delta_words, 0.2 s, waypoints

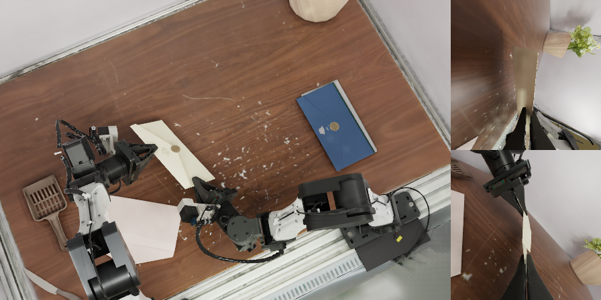R -65 1302 315, -63 15 76, 48 -69 54, 2. L -174 1296 395, 75 38 54, 20 -91 37, 8. Camera 1398, 0 96 29, 100 0 0

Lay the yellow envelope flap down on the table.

R left 9 up 13 near 5 tipnear 10 cw 4 tipleft 15 close 2 L right 2 up 30 away 8 tipaway 12 cw 1 tipright 9 close 8
